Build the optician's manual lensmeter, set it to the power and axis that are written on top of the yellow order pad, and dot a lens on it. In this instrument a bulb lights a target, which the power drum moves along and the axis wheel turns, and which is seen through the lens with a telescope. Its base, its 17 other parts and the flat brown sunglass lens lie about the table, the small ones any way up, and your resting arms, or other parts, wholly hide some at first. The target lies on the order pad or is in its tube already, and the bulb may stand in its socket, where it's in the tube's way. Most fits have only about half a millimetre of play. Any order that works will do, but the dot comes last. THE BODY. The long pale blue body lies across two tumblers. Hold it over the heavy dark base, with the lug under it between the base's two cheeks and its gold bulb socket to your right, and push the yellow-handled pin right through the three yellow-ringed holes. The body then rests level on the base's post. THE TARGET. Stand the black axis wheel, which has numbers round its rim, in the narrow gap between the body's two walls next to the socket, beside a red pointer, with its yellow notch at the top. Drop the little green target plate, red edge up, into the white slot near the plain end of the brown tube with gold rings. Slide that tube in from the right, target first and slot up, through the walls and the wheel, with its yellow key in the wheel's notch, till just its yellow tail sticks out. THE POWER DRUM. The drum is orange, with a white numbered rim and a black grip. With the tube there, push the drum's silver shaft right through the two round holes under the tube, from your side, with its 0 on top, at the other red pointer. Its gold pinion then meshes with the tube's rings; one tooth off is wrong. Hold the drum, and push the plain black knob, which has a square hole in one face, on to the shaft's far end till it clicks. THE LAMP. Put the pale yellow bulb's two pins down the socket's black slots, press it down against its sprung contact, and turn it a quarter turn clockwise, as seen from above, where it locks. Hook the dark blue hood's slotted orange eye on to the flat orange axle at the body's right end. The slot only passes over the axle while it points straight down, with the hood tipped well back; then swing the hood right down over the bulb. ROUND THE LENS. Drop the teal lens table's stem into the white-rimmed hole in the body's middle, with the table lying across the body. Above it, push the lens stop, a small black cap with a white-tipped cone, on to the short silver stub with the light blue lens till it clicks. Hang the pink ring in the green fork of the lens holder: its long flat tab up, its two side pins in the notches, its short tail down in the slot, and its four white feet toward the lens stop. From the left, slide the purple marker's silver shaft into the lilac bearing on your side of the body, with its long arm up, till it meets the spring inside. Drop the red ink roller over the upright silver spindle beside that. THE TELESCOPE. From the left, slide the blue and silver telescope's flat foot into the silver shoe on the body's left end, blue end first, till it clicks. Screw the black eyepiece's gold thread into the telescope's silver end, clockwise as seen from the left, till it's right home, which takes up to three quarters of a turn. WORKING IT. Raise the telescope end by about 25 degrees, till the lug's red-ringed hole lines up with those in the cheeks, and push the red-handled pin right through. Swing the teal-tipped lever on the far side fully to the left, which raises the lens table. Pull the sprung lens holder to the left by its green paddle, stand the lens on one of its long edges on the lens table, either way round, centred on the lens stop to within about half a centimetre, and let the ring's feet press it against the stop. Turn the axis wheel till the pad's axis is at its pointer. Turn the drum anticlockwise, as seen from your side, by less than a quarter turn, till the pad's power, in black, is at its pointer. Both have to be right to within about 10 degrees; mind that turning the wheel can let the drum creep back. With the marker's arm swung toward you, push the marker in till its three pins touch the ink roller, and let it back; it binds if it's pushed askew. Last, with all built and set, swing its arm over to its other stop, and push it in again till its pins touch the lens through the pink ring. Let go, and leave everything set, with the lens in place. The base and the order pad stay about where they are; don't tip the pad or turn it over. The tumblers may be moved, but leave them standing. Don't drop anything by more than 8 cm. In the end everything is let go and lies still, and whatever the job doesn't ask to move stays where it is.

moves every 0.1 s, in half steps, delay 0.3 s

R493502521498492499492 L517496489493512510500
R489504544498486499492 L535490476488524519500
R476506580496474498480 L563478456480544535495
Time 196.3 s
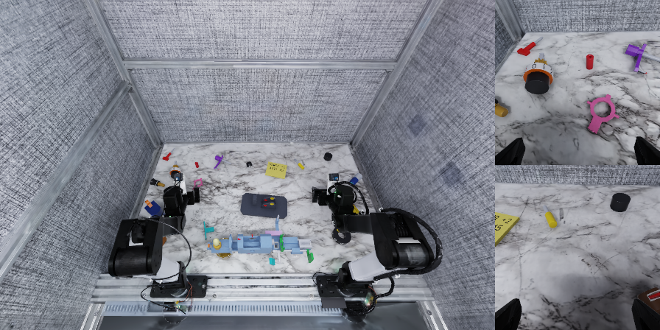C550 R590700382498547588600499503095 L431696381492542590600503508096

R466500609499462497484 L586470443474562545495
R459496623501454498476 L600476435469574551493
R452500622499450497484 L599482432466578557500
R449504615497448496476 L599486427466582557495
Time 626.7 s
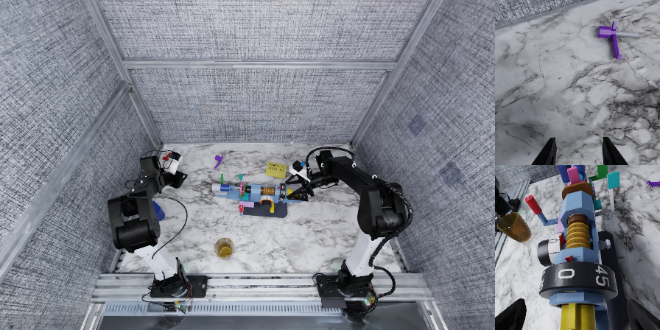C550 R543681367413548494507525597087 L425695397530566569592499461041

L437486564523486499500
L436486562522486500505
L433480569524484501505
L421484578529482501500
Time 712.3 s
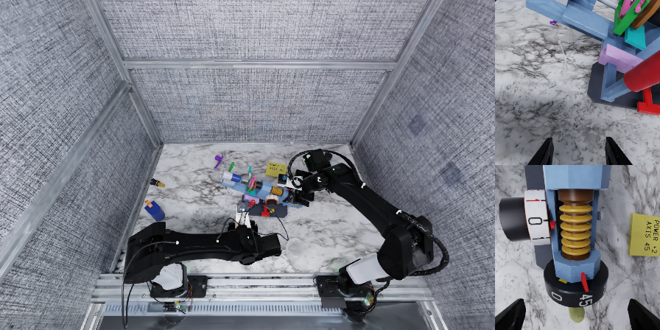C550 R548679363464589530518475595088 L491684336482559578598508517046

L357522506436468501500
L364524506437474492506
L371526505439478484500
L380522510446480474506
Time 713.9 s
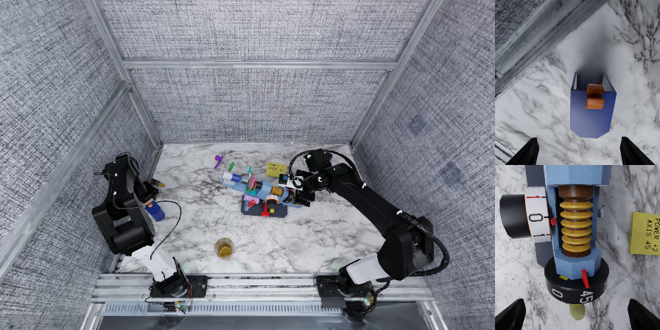C550 R548678363465589529518475595088 L397692354494600499561504579071

L517500502498504490500
L513500500499502493500
L508500502
L504502502
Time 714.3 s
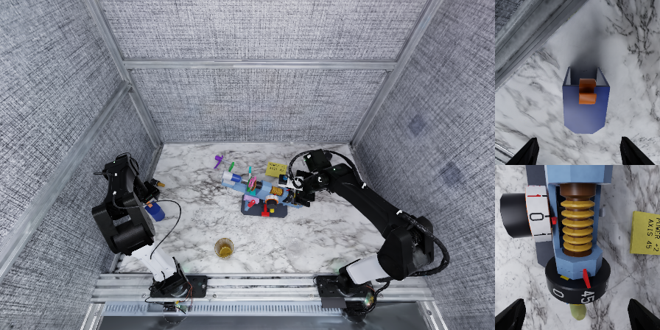C550 R548679363465589529518476595088 L399692355499600500563501578071

hold
hold
hold
hold
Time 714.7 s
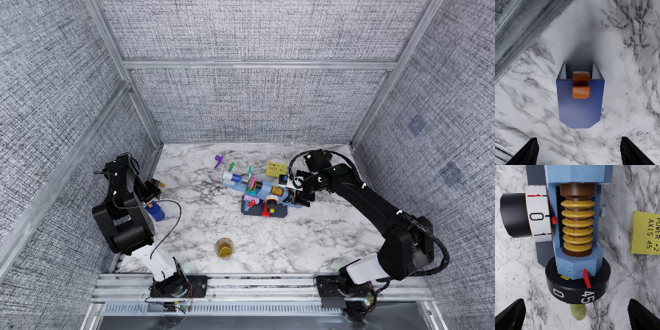C550 R548679363465589529518476595088 L401692355501600500564499577071

hold
L486512513
L474522525501502503500
L470538527
L469542525
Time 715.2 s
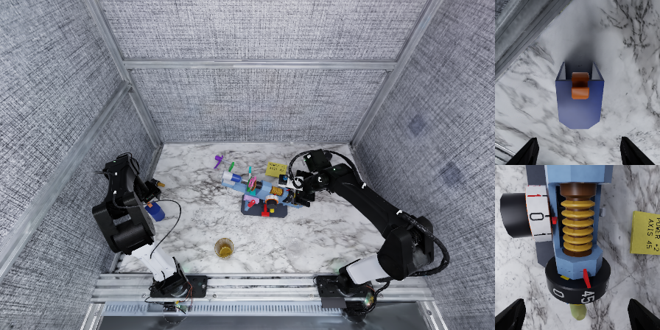C550 R548679363465589529518476595088 L401692355502600499564499577071

L474534520505502503500
L480532512505500503500
L486530506
L491528500
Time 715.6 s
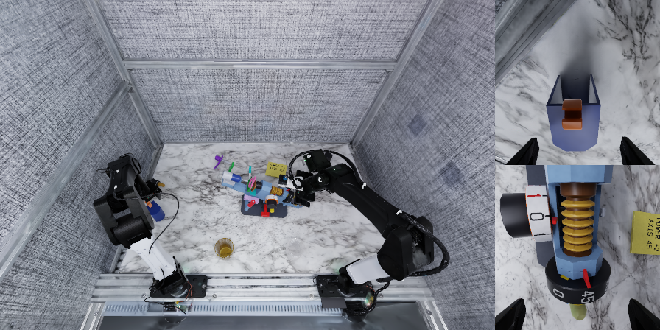C550 R548679363465589529518476595088 L399697359502600498565500576071

L493530496
L494530495
L494528495
L495528493
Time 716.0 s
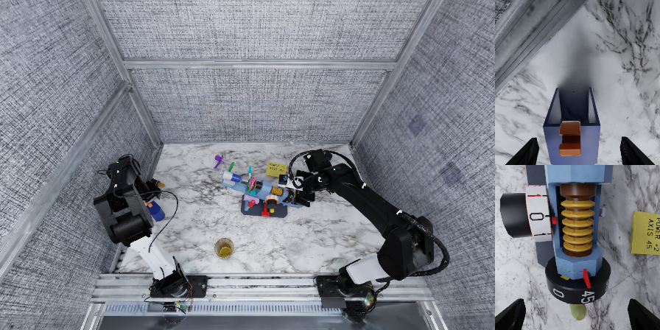C550 R548679363465589529518476595088 L397700360501600500565499576071

L495530493
L496530491
L495524493
L495518493
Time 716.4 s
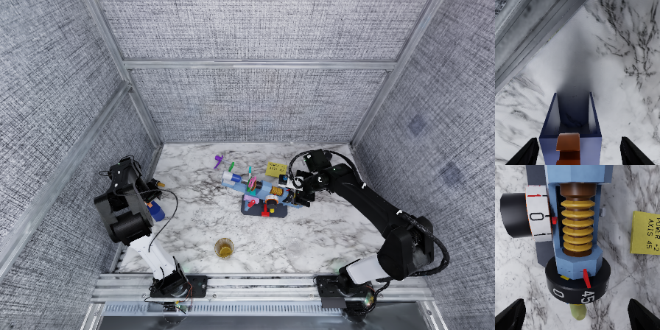C550 R548679363465589529518476595088 L397702361501600500565499576071

L495514493
L496512491
L496512491
L497512489
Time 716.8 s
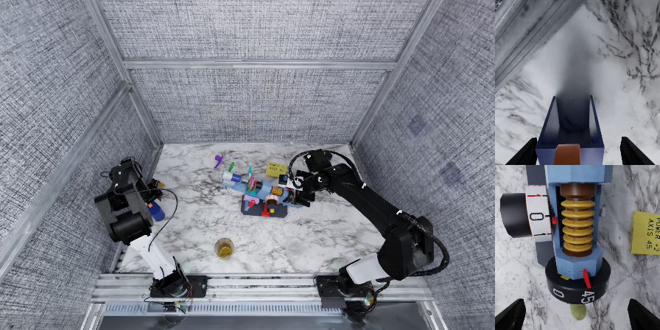C550 R548679363465589529518476595088 L397704361501600500565499576071

L497510492
L497506496
hold
hold
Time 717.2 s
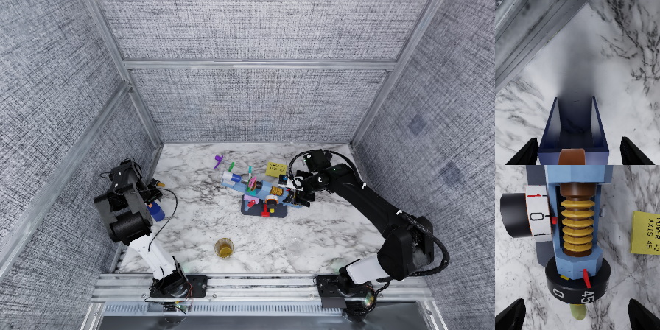C550 R548679363465589529518476595088 L396705360501600500565499576071

hold
hold
hold
L501500498500500500463
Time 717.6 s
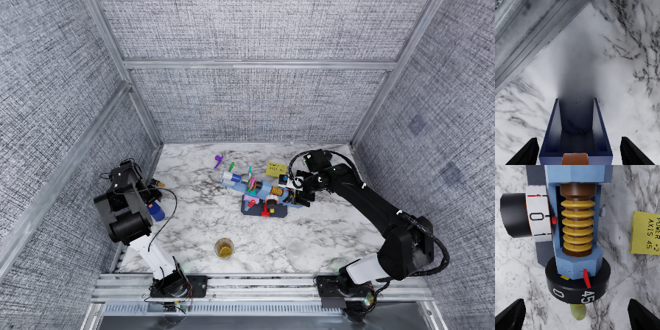C550 R548679363465589529518476595088 L396706360501600500565499576071

L501500498500500500463
L501500498500500500479
L501500498500500500487
L503500499500500500487
L501500498500500500487
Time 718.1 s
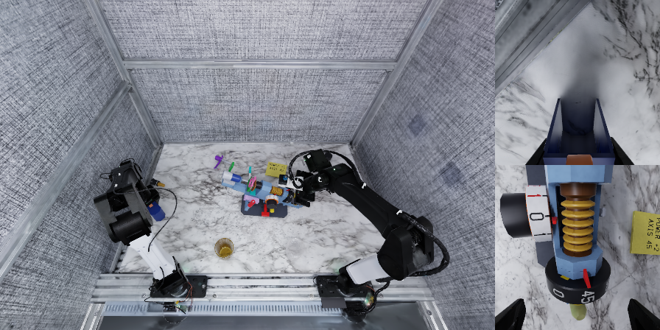C550 R548679363465589529518476595088 L396706360501600500565499576048

L501484498
L501470498
L503446499
L500422500
L497426505
L500444504
L504464497
L503468499
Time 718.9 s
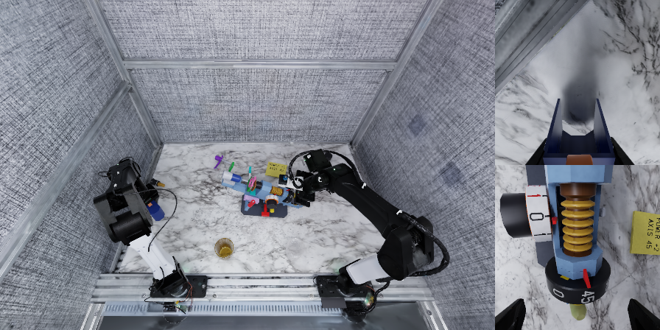C550 R548679363465589529518476595088 L396702360502600499565500576048

L498468504504500505490
L499468506506500505490
L499470506507500504490
L497478505505500503490
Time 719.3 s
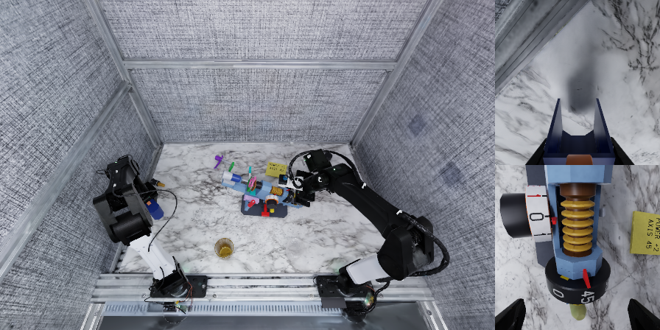C550 R548679363465589529518476595088 L397700359503600497565500576048

L498490504
hold
L500504500
L500504500
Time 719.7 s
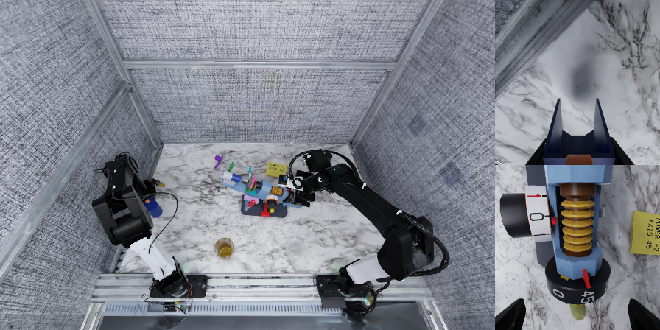C550 R548679363465589529518476595088 L396696360501600500565499576048

L500504500
L500504500
L500504500
L500504500
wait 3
R481492488505500503500 L525496495504498497490
R463486476512500506500 L549490492506496492490
R436472458521502516494 L589476481512492486490
R415456447529504522494 L620460477517490480490
R403446447534508534492 L638454473520488474490
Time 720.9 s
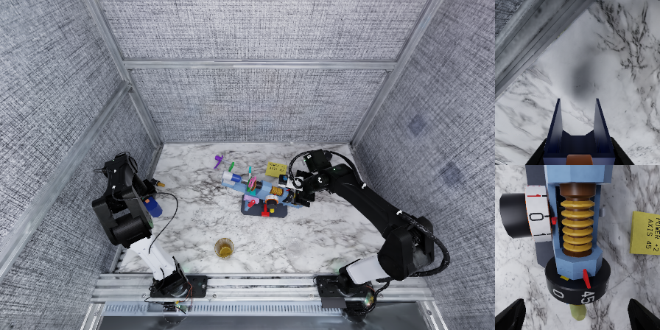C550 R548679362464589530518475595088 L397696359501600500565499576048

R398440453535512541495 L643454473518486471490
R397440460530514550493 L645460469510484464490
R395436463526516554495 L644464467504484462490
R409436475521516554495 L646466463499484459490
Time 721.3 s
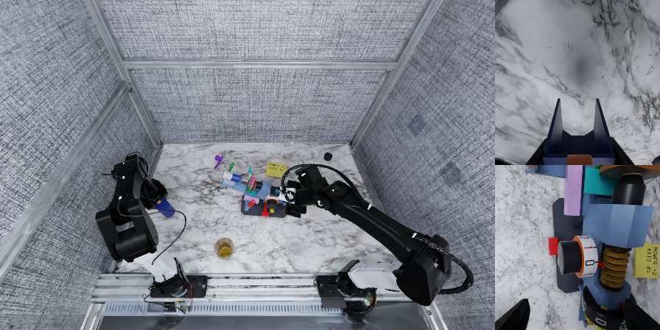C550 R534675349453580537515466593080 L414690356508599509563488577048

R421436483516516551500 L647464460495484457490
R437440496513516548500 L647462460491484457490
R445442498511514544500 L646462459486484457490
R454446498509512539500 L644462458482486457490
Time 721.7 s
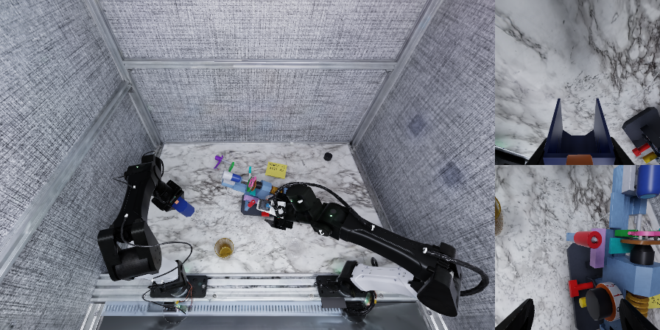C550 R519670338437565543522461590072 L436683352523596515558475577048

R459448497508510536500 L643462455477486457490
R462450496507508535495 L642460457473488457490
R464452495506506532495 L643456460472488458490
R464452495504506531500 L641450463469490459490
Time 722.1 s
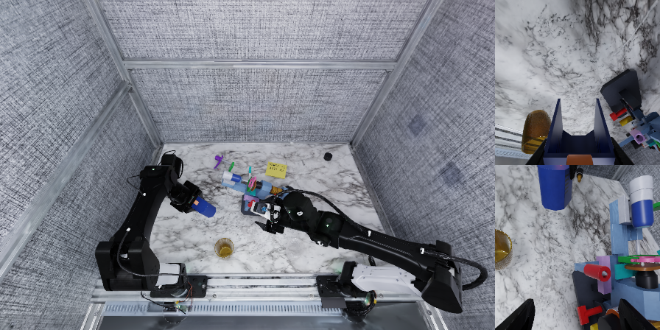C550 R511667335429553546529463588072 L458676347539591513551467579048

R463452494504506531500 L642444470469490459490
R462456491503504533500 L600456487478490468490
R460460490502504535500 L560474497484490478490
R470466498501506528500 L527486505490490486490
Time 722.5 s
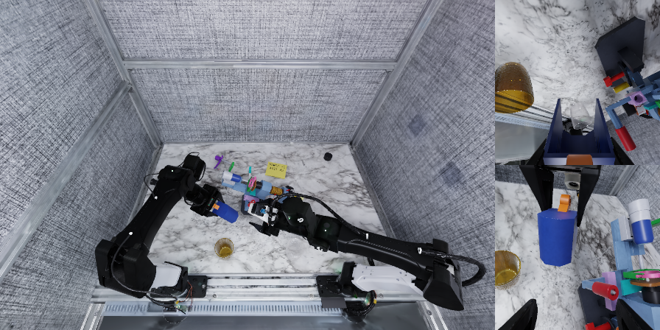C550 R507664332423545545533467588067 L479671340553585501546470584048

R478470504502508522500 L517490507494494490490
R486472510503508515500 L514490507497498489490
R490478511502508513500 L514490507498500490490
R493482510502508510500 L512492506499500493490
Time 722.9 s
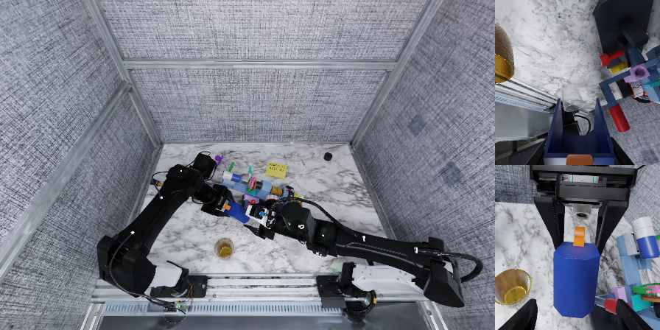C550 R502662329418537544535471589067 L488668338559581497541473587048

R493484510503506508500 L509492505
R494488508502506505500 L504496502
R495490506502504505500
R496492503
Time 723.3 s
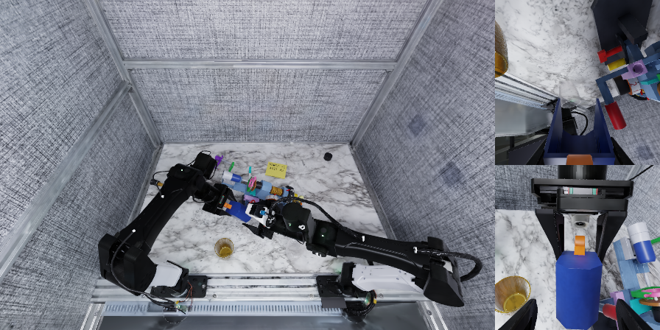C550 R502660330418534545537472588067 L489667338562579497539473588048

R499492502
R500496500
hold
hold
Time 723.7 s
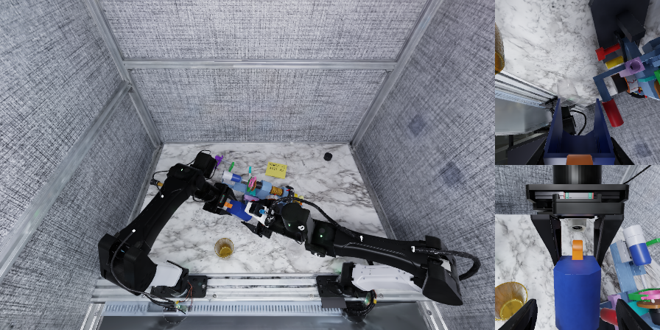C550 R501659331418532547540472587067 L490667338563578497539473588048

hold
R488506510
R477510517498500499500
R475510518
R474500516
R474480516
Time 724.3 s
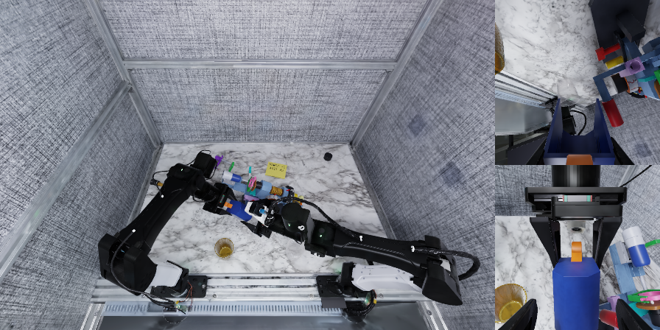C550 R500660331418532548540472587067 L490667338563578497539473588048

R474472516503498508500
R479476514501500507500
R481480515
R481482515
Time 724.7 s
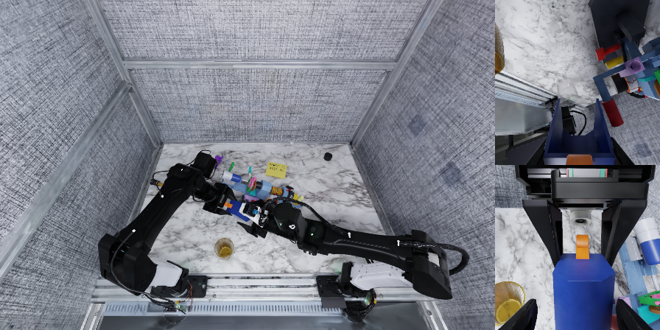C550 R497664332419535547539472588067 L490667338563578497539473588048

R478482516
R481482515
R486480513502498505500
R490478511502498505500
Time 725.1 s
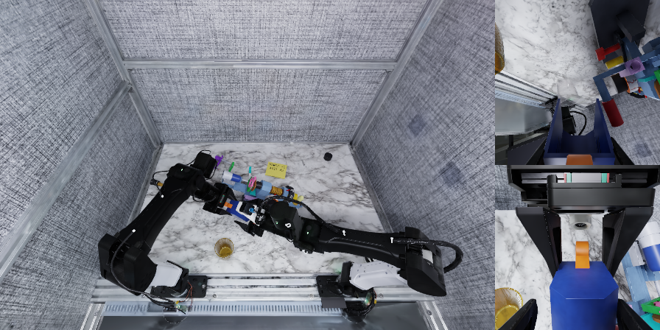C550 R494665334419535547539472588067 L490667338563578497539473588048

R493476510502498505500
R492476507502498505500
R492478507
R493480505
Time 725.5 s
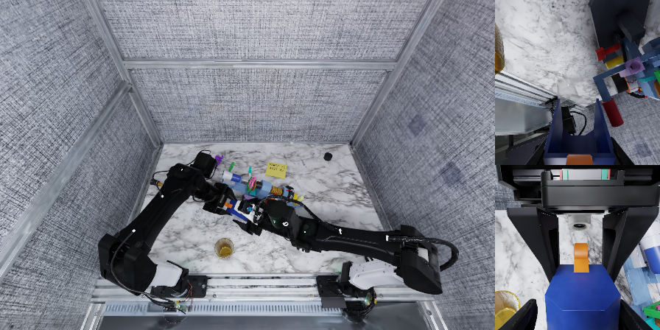C550 R493665335419535547539472588067 L490667338563578497539473588048

R494484503
R495490502
R497496501
hold
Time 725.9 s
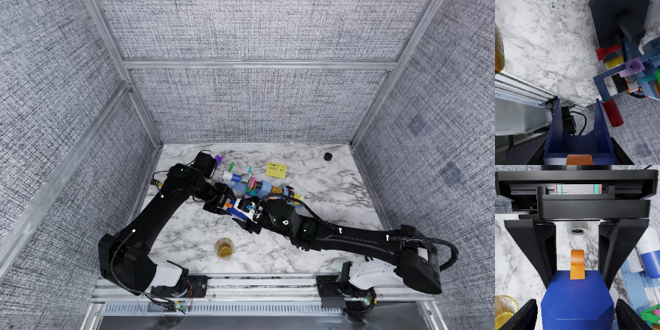C550 R493663335419534547540473588067 L490667338563578497539473588048

hold
hold
hold
R500502500501500498467
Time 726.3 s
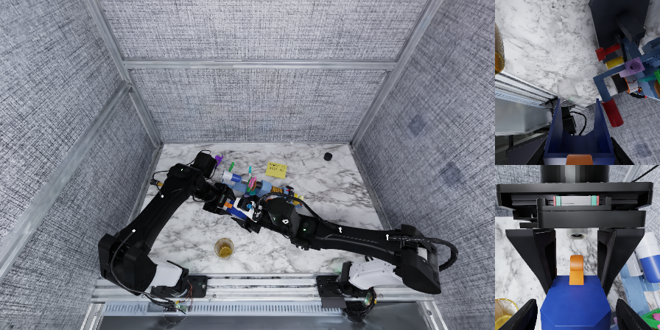C550 R492662335418533547539473588067 L490667339563578497539473588048

R500502500501500498467
R500502500501500498483
R502502501501502498487
R502502501500502500487
R502502501500502500487
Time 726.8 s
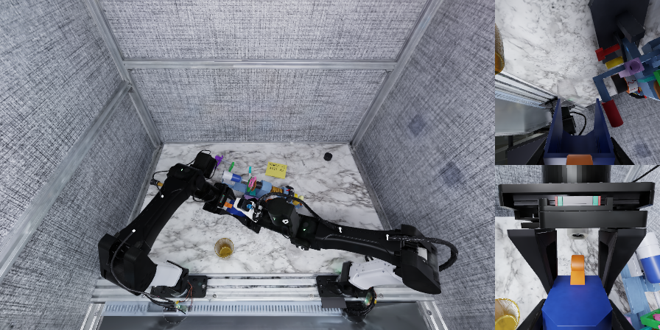C550 R492662335418533546539473588048 L490667339563578497538473588048

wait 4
L500500500500500500514
L500500500500500500514
L500500500500500500511
hold
hold
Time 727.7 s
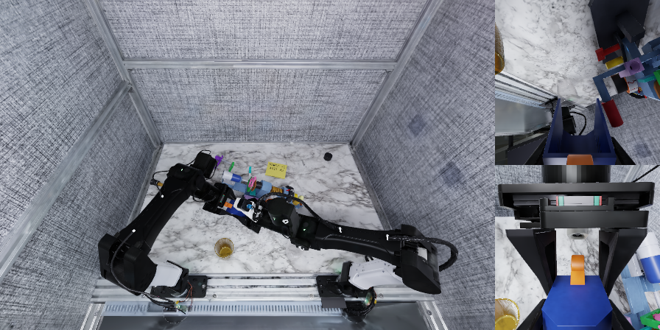C550 R492662335418533547539473588048 L490667339562578497539473588055

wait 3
L486482502
L471466503
L460448504
L457440500
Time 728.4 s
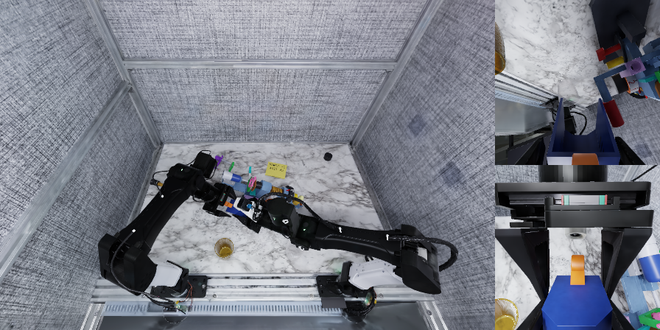C550 R492662336418533547540473588048 L489667338562578497539473588060

L472460492
L488480485495504497500
L499496484495504497500
L503496490495504497500
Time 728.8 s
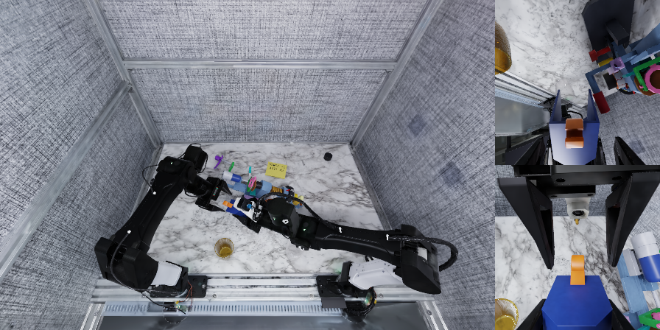C550 R492662336418533547540473588048 L483660341562579500537471588060

L504496493
L503496495
L504494497
L503494499
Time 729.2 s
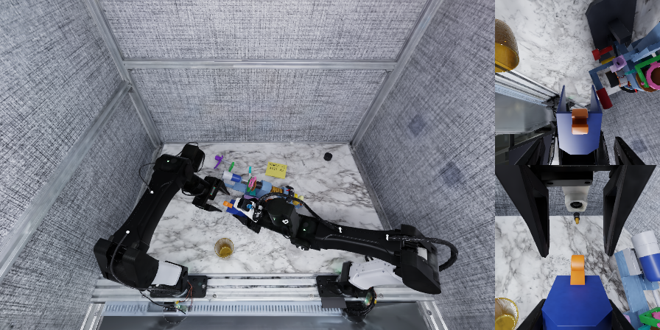C550 R492662336418533547540473588048 L482659339561579498539472588060

L502494501
L501496503
hold
hold
